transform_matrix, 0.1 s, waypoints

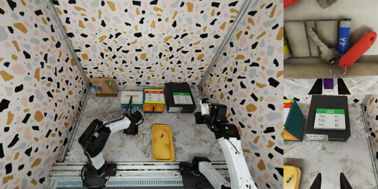R 269 -314 252, 71 0 -70, 0 -100 1, 30. L 236 119 20, 6 -1 -100, -3 -100 0, 25. Camera -100 59 905, 63 -2 -78, -1 -100 2
right matrix: 0.703 0.000 0.711 0.269 0.005 -1.000 -0.004 -0.314 0.711 0.007 -0.703 0.252; gripper: 0.030
left matrix: 0.998 -0.033 0.057 0.236 -0.033 -0.999 -0.006 0.119 0.057 0.004 -0.998 0.020; gripper: 0.025

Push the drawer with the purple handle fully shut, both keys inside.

right matrix: 0.707 -0.003 0.707 0.269 0.000 -1.000 -0.004 -0.314 0.707 0.003 -0.707 0.252
left matrix: 0.995 -0.025 0.092 0.245 -0.025 -1.000 -0.003 0.119 0.093 0.000 -0.996 0.018; gripper: 0.026
